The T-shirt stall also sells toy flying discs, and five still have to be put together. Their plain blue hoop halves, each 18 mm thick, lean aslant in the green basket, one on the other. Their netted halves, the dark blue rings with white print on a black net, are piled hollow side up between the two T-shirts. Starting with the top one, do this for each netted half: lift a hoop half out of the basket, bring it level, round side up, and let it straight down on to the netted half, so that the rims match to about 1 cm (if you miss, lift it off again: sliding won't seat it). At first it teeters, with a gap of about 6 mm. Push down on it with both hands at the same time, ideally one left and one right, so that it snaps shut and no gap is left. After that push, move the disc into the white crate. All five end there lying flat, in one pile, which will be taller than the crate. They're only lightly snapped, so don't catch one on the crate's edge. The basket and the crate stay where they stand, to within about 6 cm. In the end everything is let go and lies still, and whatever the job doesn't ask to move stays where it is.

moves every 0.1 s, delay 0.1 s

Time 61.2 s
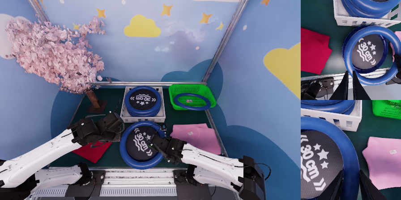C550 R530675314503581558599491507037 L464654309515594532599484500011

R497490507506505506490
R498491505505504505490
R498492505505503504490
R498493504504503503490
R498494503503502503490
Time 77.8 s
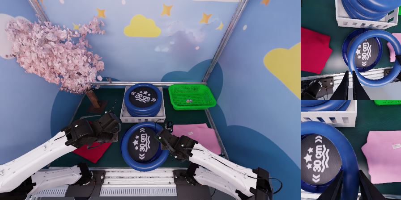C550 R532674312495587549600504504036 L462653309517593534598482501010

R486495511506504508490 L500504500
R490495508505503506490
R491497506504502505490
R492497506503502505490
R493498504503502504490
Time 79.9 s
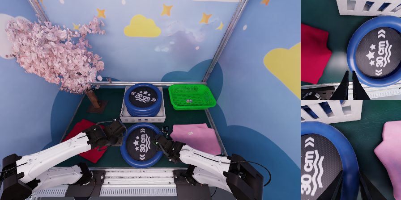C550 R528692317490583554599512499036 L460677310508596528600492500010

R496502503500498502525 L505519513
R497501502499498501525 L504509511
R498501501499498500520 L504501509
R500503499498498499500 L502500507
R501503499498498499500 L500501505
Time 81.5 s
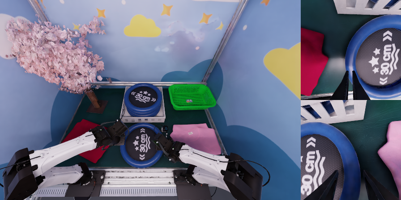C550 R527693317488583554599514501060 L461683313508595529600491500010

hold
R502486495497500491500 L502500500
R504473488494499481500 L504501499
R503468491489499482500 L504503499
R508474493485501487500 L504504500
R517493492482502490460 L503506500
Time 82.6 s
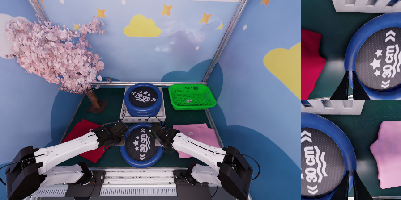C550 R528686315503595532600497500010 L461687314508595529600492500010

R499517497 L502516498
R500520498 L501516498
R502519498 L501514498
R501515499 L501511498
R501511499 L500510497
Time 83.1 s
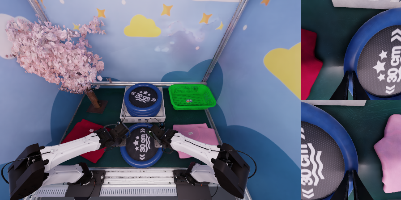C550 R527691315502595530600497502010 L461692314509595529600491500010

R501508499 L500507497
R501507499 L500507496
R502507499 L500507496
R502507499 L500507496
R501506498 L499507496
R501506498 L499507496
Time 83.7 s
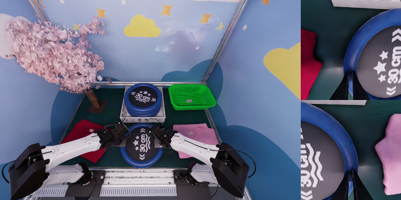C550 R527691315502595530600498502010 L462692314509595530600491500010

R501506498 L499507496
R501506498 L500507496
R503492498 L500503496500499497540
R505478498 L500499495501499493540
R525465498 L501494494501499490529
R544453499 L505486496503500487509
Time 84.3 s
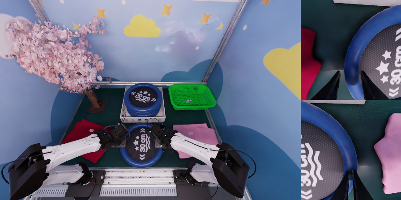C550 R529690315502596528600497502010 L461693313510595530599490500051

R562454499501500500540 L506492501503500489505
R571462494499497498540 L505504502501500493500
R562474491497494497532 L503514501499500496500
R550480489496492497511 L503518500499500497500
R525487490496490498506 L504514500500500497461
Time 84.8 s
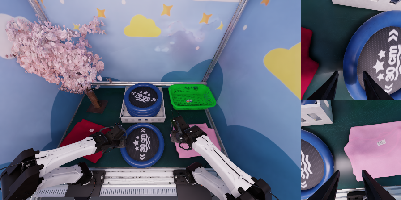C550 R554676317503595531600499492056 L461694313517593532598482500057

R508490493497490500500 L504508500500501497461
R498491496499491500500 L505502501501501497479
R497491498501494501500 L504502500500500497482
R497491499502497501500 L503502500500500498482
R498491500 L503502500500500498482
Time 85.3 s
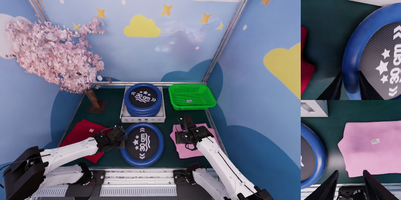C550 R558675315502596527600497500059 L462696313518593532598481500037

R498492501 L503492494
R499494501 L503483488
R499498500 L502467485
L502451486
L504437493501499497490
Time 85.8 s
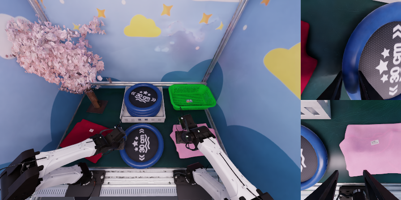C550 R557673315501596528600498501059 L461694310517594531598482500037

L505430498502499497490
L502431496
L498434493
L496436491
L495435491
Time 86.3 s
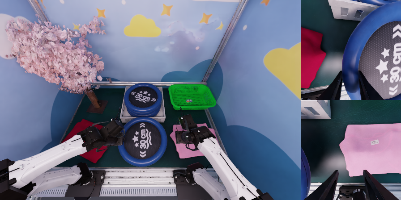C550 R557673315501596528600498501059 L463670310519593532598480500037

L495437499500497499490
L495440508500494500490
L495462530499488500490
L494480550499483501490
L495493563499479500490
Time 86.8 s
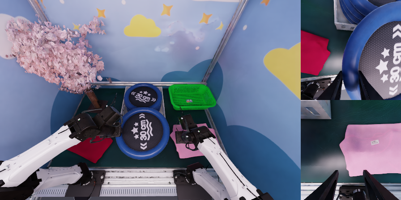C550 R557673315501596528600498501059 L464650316517593533598480506037

L500494567501479499490
L505489570504479497490
L507485573506479496490
L509484576507478496490
L508485576507478496490
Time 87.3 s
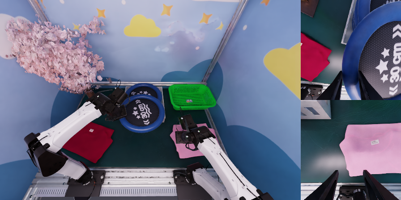C550 R557673315501596528600499501059 L464653343505595532593484533037

L507487571506478497490
L505488566504478498490
L503488553503481499490
L501489541502483499490
L495491518501488500490
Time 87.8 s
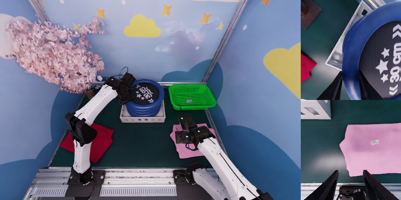C550 R557673315501596529600499501059 L469653373499593537582480554037

L492490503500492501490
L490490494500495501490
L493488496501497501490
L496488500503498500490
L496488501503498500490
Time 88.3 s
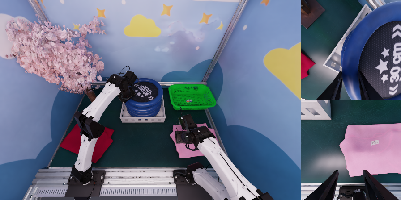C550 R557673315501596529600499501059 L468653376495594535579482559037

L497490502503498499490
L498491502503498499490
L499495501
L499495501
L500496501
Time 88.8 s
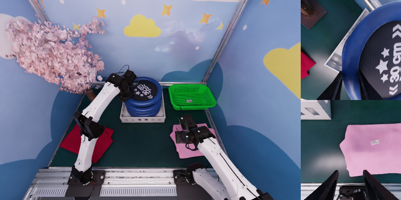C550 R557673315501596529600499501059 L467651376494593536577481561037

L500496500
L501496500
L500496500
L500496500
L501496500
L500496500
L500497500
L500497500
L500498500
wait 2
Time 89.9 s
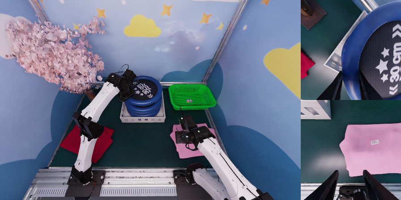C550 R557673315501596529600498501059 L468650376495593538577480560037

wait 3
L503506497
L506510494499500501490
L507515493
L508515496
L508511499
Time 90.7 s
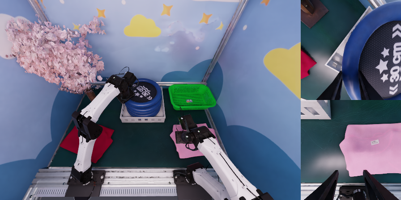C550 R557673315501596529600498501059 L466655374493594534577483562037

L509505502503501499490
L509502502503501499490
L508501501
L507501499
L506499498
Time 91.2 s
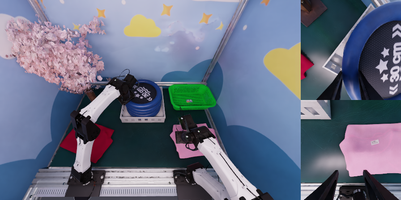C550 R557673315501596529600498501059 L467658375493593536576482562037

L506499497
L505499497
L503499498
hold
hold
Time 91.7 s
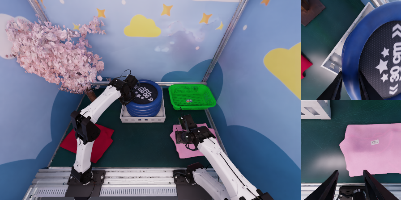C550 R557673315501596529600498501059 L469658374494593537577481561037

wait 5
L500502500
L500503500
L500503500500500500522
L500502501500500500522
L500498499499500500517
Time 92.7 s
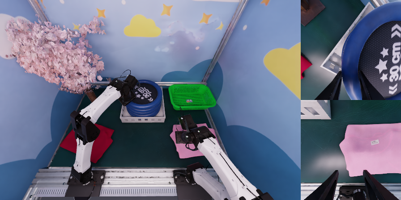C550 R557673315501596529600498501059 L469658375494592538577480561048

L498500496497500502500
L499492491496501502500
L498484486496501503500
L499475478494501504500
L500472470492501505500
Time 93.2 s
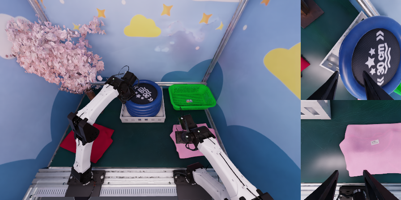C550 R557673315501596529600498501059 L470648375497590544575473560057

L502489455491501506500
L501518442486500508500
L501537433484500510500
L507522441492500505500
L507510453497499502500
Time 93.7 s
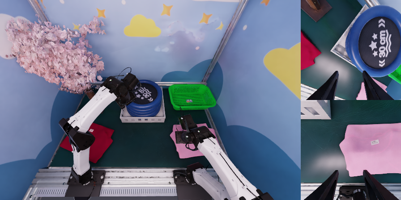C550 R557673315501596529600498501059 L472642357495592538577479560057

L506507462
L502509479498498502500
L499514490496498504500
L498515497496498505500
L497515497495499505500
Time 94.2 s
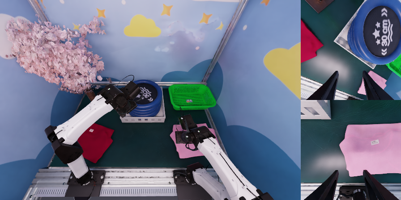C550 R557673315501596529600498501059 L475641345498591541576475560057

L496515497495500506500
L496515496494501506500
L497514497495501505500
L497513497495500505500
L498512498496500504500
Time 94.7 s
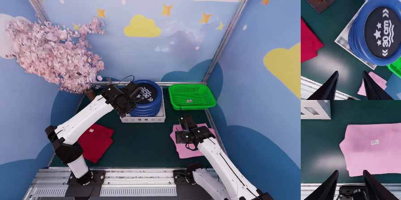C550 R557673315501596529600498501059 L474641345496591540576476561057

L499509499497500503500
L500504499
hold
hold
hold
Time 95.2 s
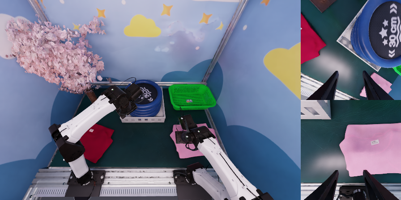C550 R557673315501596529600498501059 L474644345493593537576481562057

hold
hold
hold
hold
hold
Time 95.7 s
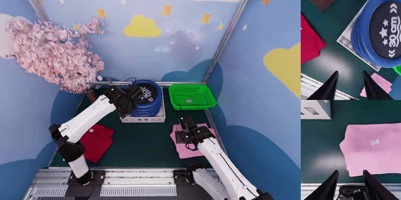C550 R557673315501596529600498501059 L474644345493593537577481562057

hold
hold
hold
hold
hold
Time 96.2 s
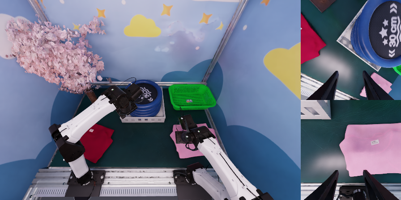C550 R557673315501596529600498501059 L474644345493593537577481561057

done
